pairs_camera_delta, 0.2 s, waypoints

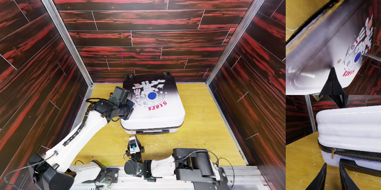R -59 261 679, -22 -69 69, 97 -19 12, 31. L -62 84 662, 35 12 93, 45 -89 -5, 0. Camera 797, -1 -63 -78

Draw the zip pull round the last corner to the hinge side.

R: position x=+0 y=+0 z=+1 rotation rx=-0.4 ry=+0.3 rz=-0.2 grip=-1 | L: position x=-2 y=+6 z=+3 rotation rx=-1.2 ry=-0.7 rz=+0.5
